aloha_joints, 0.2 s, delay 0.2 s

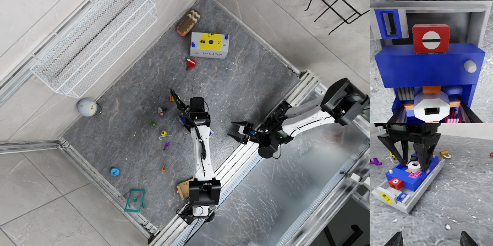R joints 90 74 7 24 61 39, 145 -90 72, 87 37 -32, 39 -92 0, 60. L joints -44 123 99 -67 0 -41, 291 15 61, -1 1 -100, -7 -100 -1, 55. Camera 289 91 928, 5 -5 -100, -73 -68 0
[-0.776, 2.138, 1.727, -1.164, -0.006, -0.713, 0.57, 1.578, 1.285, 0.123, 0.421, 1.061, 0.675, 0.62]

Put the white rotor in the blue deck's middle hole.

[-0.779, 2.142, 1.671, -1.094, 0.001, -0.707, 0.92, 1.578, 1.285, 0.123, 0.421, 1.061, 0.675, 0.62]
